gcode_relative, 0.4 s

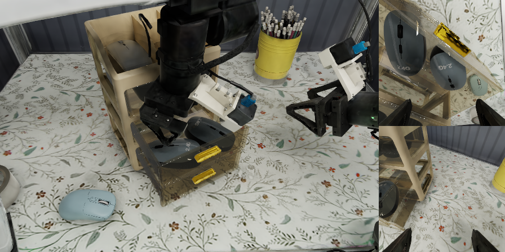R 258 -211 170, 68 60 -41, 65 -76 -4, 72. L 196 37 183, 11 8 -99, -91 40 -7, 78. Camera -133 30 497, 71 -3 -70, -4 -100 1

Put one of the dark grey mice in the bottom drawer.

T1 G91 G1 X0.3 Y-0.6 Z-0.6 A0.0 B0.0 C0.0 S71.6
T2 G91 G1 X3.4 Y-3.3 Z-9.5 A1.5 B3.2 C-6.4 S78.3
